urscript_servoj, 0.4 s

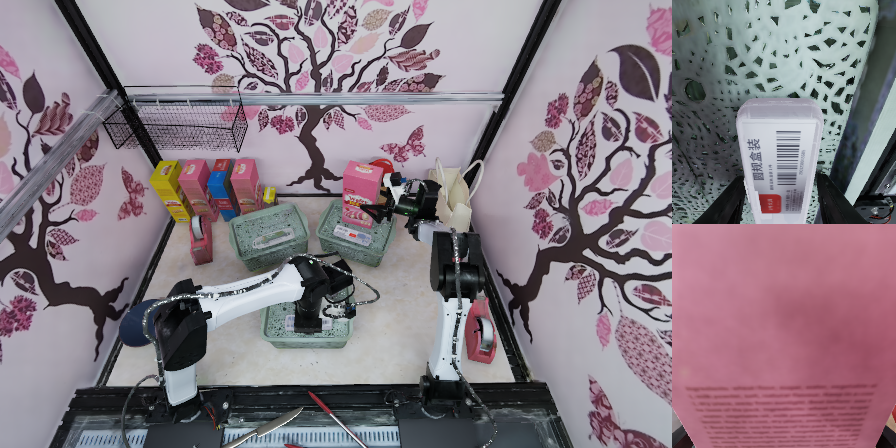R joints -3 128 86 39 -72 -2, 536 -172 214, 36 93 -1, 93 -36 0, 90. L joints -61 111 91 -75 -1 31, 179 9 111, 0 9 -100, -100 0 0, 52. Camera -128 -59 891, 64 -1 -77, -1 -100 0
servoj([-0.0482, 2.2290, 1.4960, 0.6874, -1.2615, -0.0385]) # right
rq_move(3) # right
servoj([-1.0595, 1.9361, 1.5895, -1.3041, -0.0207, 0.5452]) # left
rq_move(112) # left

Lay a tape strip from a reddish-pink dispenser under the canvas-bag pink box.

rq_move(0) # right
servoj([-1.0480, 1.9153, 1.7203, -1.4696, -0.0333, 0.5390]) # left
rq_move(110) # left
